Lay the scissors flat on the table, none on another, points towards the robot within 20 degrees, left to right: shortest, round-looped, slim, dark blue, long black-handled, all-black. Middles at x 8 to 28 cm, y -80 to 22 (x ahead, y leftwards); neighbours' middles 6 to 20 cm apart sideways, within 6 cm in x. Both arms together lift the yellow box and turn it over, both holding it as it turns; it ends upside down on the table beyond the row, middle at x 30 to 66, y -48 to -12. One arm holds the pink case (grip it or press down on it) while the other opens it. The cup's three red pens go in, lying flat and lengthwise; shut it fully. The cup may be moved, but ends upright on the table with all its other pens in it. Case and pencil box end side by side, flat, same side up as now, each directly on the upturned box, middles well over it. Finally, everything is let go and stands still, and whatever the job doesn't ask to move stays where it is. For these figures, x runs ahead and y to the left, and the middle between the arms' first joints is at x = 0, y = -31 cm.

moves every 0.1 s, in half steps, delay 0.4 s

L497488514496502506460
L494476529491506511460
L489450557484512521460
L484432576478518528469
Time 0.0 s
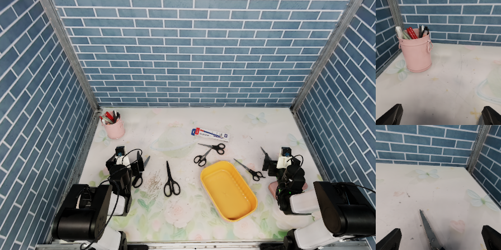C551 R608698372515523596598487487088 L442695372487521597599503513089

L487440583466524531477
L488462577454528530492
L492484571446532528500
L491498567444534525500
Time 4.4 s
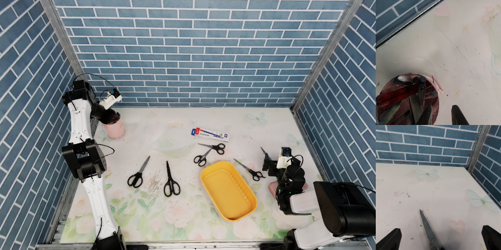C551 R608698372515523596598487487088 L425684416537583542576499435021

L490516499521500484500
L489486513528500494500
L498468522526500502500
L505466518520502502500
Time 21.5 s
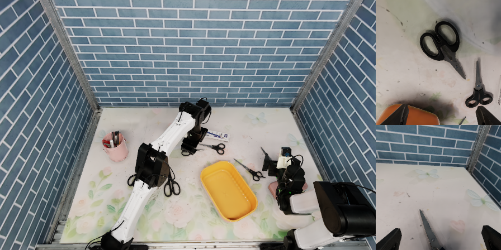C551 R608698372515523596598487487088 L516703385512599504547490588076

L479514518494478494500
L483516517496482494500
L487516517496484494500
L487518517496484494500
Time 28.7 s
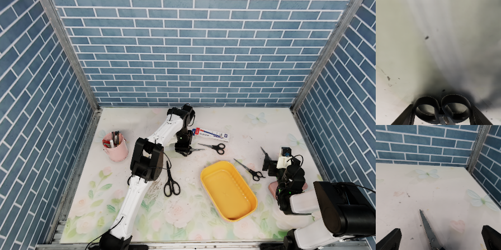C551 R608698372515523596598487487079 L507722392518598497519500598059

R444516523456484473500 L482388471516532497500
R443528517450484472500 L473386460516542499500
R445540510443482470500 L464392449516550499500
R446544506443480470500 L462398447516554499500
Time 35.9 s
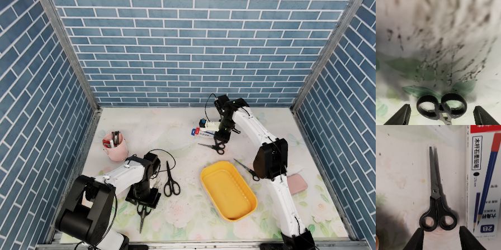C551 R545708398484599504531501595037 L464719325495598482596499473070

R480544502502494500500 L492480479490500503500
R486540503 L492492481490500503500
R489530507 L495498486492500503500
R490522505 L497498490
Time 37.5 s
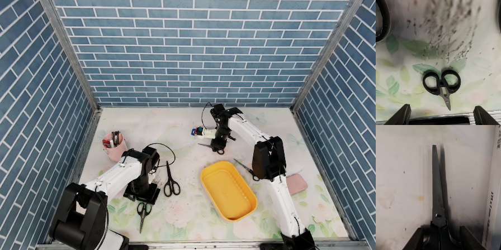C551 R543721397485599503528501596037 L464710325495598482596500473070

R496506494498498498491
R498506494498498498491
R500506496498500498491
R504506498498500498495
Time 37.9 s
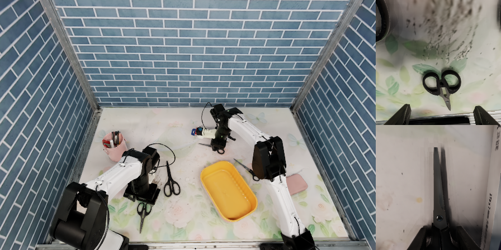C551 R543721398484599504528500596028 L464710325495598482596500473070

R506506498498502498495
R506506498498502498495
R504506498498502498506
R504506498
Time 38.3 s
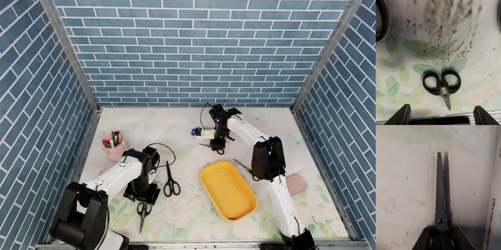C551 R542721397484599504526500596023 L464710325495598482596500473070

R504506498
R504506498
R504506498
R504506498
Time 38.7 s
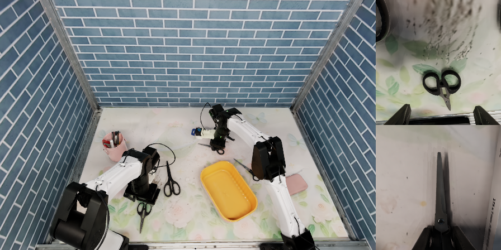C551 R542721397484599504526500596023 L464710325495598482596500473070

R504506498
R504506498
R504506498
R504504498
R504476498 L490488503504502502500
R504444498 L480474506508502505500
R502418500 L472464506511502509500
R488418501504494504500 L459444509517504513500
R477432494508488503500 L447430510521504516500
R473458484506484502500 L441428511522506518500
R454460480508474503500 L437426509522506522500
R438452479514466505500 L434426507520508524500
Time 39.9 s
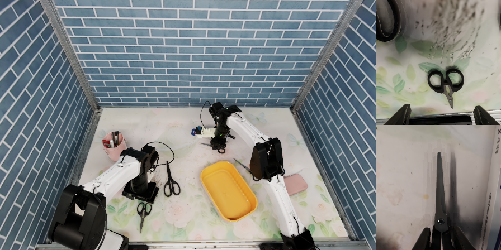C551 R542716397486599502527502596023 L463707326494599485596502472070

R436446481516464505500 L436430507520508522500
R432442481519462507500 L436426507522506522500
R432436481521460506500 L435424509522506524500
R437436485521462508500 L439426509522508524500
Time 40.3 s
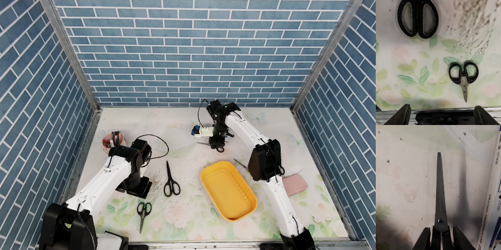C551 R539714394487599500521502598023 L455696329487599497595512472070

R436436481521460508500 L437426511522508524500
R434436477521460508500 L437426511522508524500
R436434477519460509500 L439426513522506524500
R434434473519460511500 L439424515524508524500
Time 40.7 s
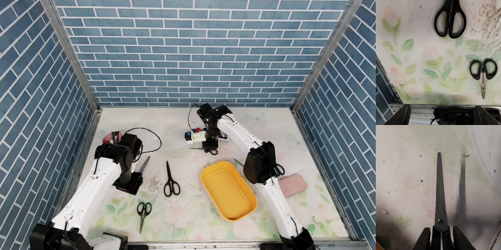C551 R530713389487599500503501600023 L447685331478597509593524473070

R435436471519460511500 L437422515524508524500
R441450469515462509500 L439424515524508524500
R437448459515458509500 L445426516524508522500
R432444453515452509500 L449430518524508522500
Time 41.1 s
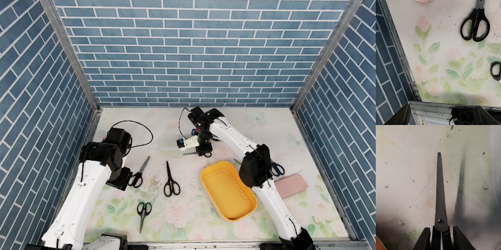C551 R520710383487599501482497598023 L438673334468593521589536474070

R445444464515460509500 L461446517521506516500
R444444458513458509500 L477462516517504513500
R446450452511458509500 L489476513513504509500
R455452463511464509500 L493482513511502507500
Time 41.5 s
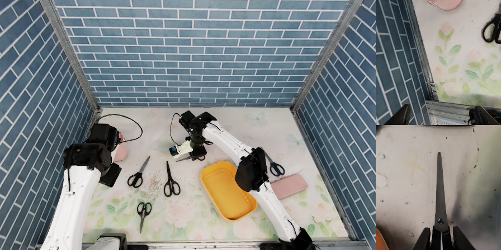C551 R513711376488599499467497594023 L431664334462588528586545475070

R452456452511460509500 L493484513512502505500
R451458442509456509500 L493484513512500505500
R460456453509464509500 L495486510510500503500
R452444450511460513500 L496490506506500502500
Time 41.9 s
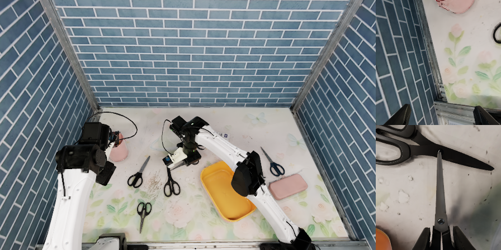C551 R505710368488599497449496586023 L428660335459585532583549475070

R450438446511456517500 L498496504
R458438457511464517500
R454440450509460517500
R451440444507456517500
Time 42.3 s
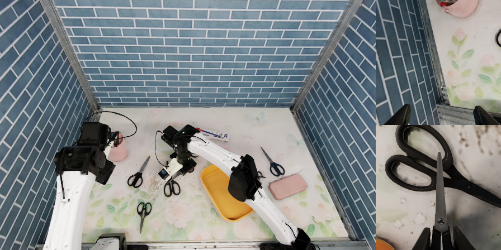C551 R500713357493599493432500574023 L427658336457583536582552476070

R458442455507464517500
R459448441505460516500
R463454433501456514500
R466448447503464518500
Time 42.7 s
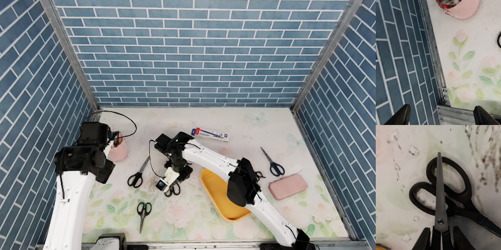C551 R497714349495599491421502562023 L427658337457583536582552477070

R463450439501460518500
R466458430499458516500
R466452449499464518500
R465458439497462516500
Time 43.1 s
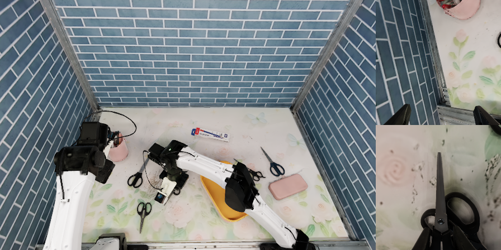C551 R493715338499599489410504544023 L427658337457583536582552477070

R467460438495460516500
R473464444495464514500
R477470444493466511500
R482472451493470509500
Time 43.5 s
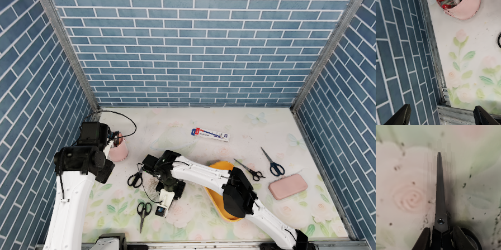C551 R491717330502599487405506530023 L427658337457583536582552477070

R485472459493476509500
R486482471495484508500
R486490481495490508500
R489496489497492508500
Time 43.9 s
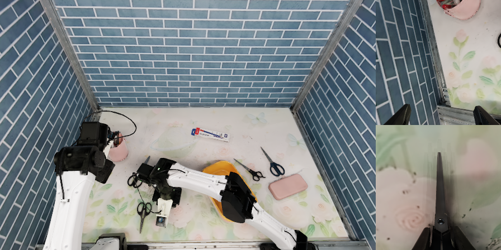C551 R489718321504599485401506512023 L427658337457583536582552477070

R487500491497494508500
R485498491497494510500
R481496493499496512500
R481498493497496512500
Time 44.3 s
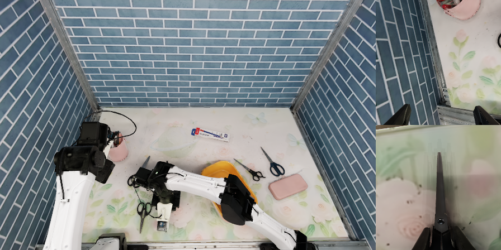C551 R489719318506598484401507507023 L427658337457583536582552477070

R481496493499496512500
R481496493497496510500
R481494493497496510500
R481494493497496510514
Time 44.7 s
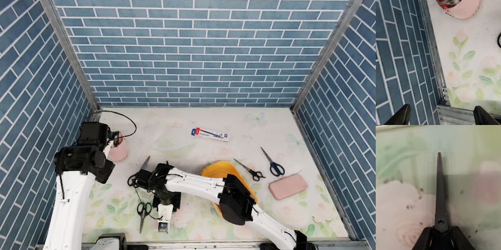C551 R490721318506598483400507507023 L427658336457583536582552477070

R481494493497496510509
R479496494497496510505
R479496494499496510500
R484496495499496508500
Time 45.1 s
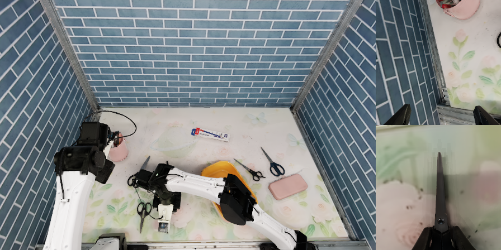C551 R490721318506598484400507507025 L427658336458583536582552477070

R490496495498496506500
R494494494
R500494496
R500494496
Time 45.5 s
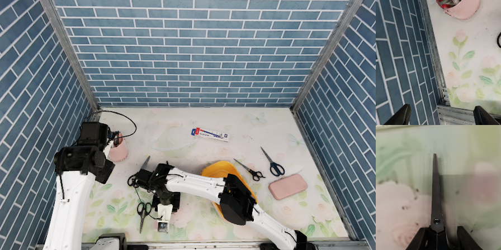C551 R488721318503599483400504506032 L427658336458583536582552477070

R500494496
R500494496
R502496498
R502496498
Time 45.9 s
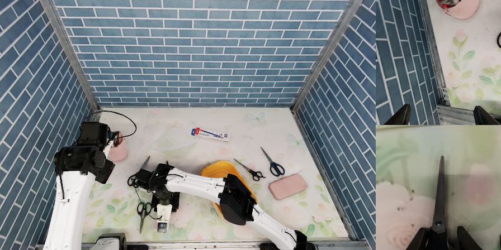C551 R487721318502598483400503505032 L427658336458583536582552477070

R502496498
R502496498
R502496498
R502496498
R502466498
R502436500
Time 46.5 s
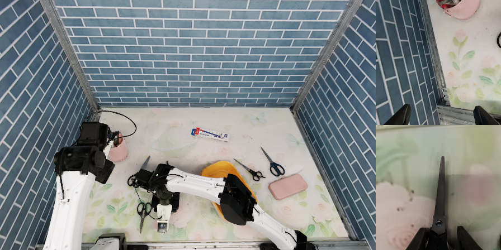C551 R487721318501598483400502505032 L427658336458583536582552477070

R500420502
R515428511500508498540
R541456515499516490540
R572468520497526484534
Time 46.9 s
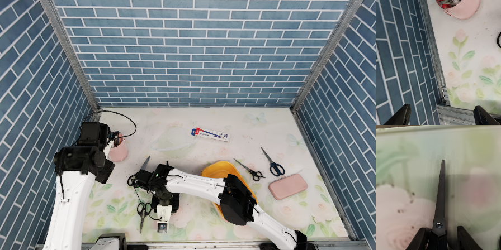C551 R487720317502598482400502504032 L427658336458583536582552477070

R581448532501534490512
R561434539504532498507
R552428548508534503500
R556438548508536503500
